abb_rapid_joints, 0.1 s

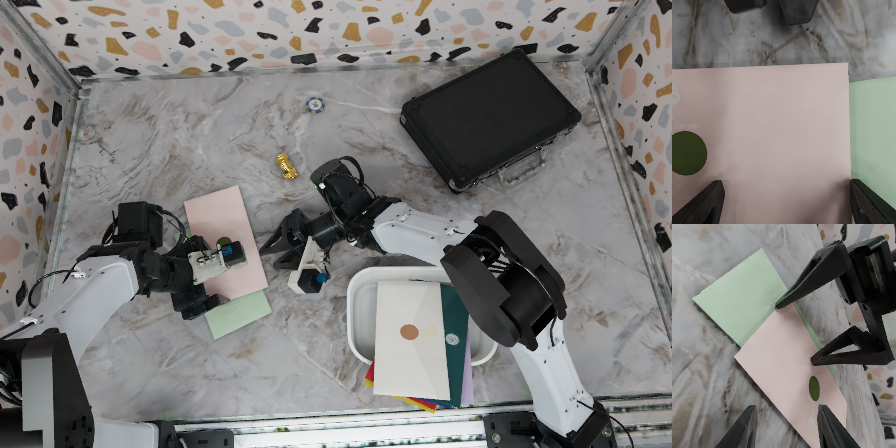R joints 39 135 86 -1 -56 -104, 315 136 39, -25 87 -42, 36 49 79, 38. L joints 1 94 46 -31 27 73, 286 238 17, 15 -43 -89, -96 -27 -3, 78. Camera 51 38 828, 38 -2 -93, -5 -100 0
T_ROB_R: MoveAbsJ [39.3,134.7,86.5,-0.8,-56.2,-104.4], vmax, fine, tool0;
T_ROB_R: g_MoveTo 38.3;
T_ROB_L: MoveAbsJ [1.1,94.2,45.6,-30.9,26.6,73.3], vmax, fine, tool0;
T_ROB_L: g_MoveTo 77.8;

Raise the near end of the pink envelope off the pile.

T_ROB_R: g_MoveTo 38.4;
T_ROB_L: MoveAbsJ [1.0,98.0,46.3,-37.3,24.5,72.5], vmax, fine, tool0;
T_ROB_L: g_MoveTo 70.2;
